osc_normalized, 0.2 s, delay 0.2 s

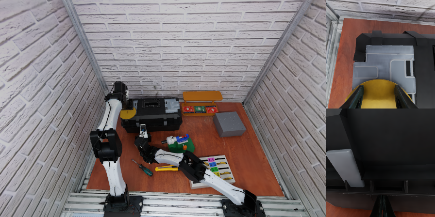R 428 254 61, 97 20 -16, 18 -98 -11, 0. L 522 351 201, 53 5 -84, 8 -100 0, 44. Camera -91 82 894, 65 3 -76, 3 -100 -2

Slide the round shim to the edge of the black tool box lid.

[0.000, 0.000, 0.000, 0.000, 0.000, 0.000, 1.00, 0.039, 0.009, 0.006, -0.005, 0.071, 0.001, -0.12]
